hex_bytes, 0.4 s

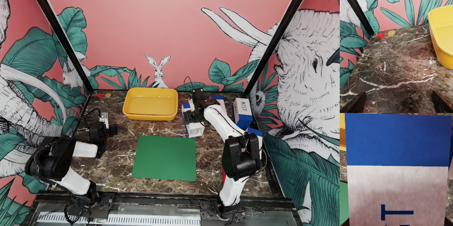R 128 731 513, -9 92 38, 98 1 20, 79. L -375 791 523, -20 40 90, 97 23 11, 95. Camera 878, 0 80 60, 100 0 0

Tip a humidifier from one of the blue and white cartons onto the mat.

6466027427F484583635E800800800800800800000
